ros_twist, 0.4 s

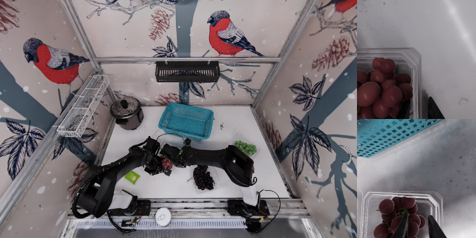R 284 66 59, 60 7 -79, -44 -80 -40, 23. L 192 164 37, 4 -33 -94, -85 48 -20, 19. Camera -126 53 880, 64 0 -77, 0 -100 0

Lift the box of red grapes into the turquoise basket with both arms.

right_twist: {linear: {x: -0.034, y: -0.016, z: 0.050}, angular: {x: -0.03, y: 0.02, z: 0.00}}
right_gripper: {position: 0.024}
left_twist: {linear: {x: 0.001, y: -0.001, z: 0.001}, angular: {x: -0.01, y: 0.00, z: 0.00}}
left_gripper: {position: 0.020}
